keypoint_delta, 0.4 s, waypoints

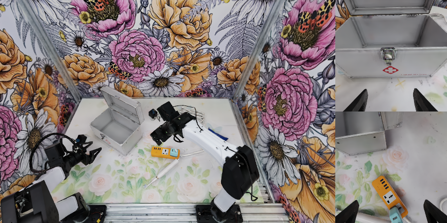R -29 685 450, -37 85 36, 68 -1 73, 94. L -373 766 417, 50 40 77, 83 2 -55, 64. Camera 868, 1 76 65, 100 -1 0

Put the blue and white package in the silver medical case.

R664523550498499485497503497 L500500500496500502504500498
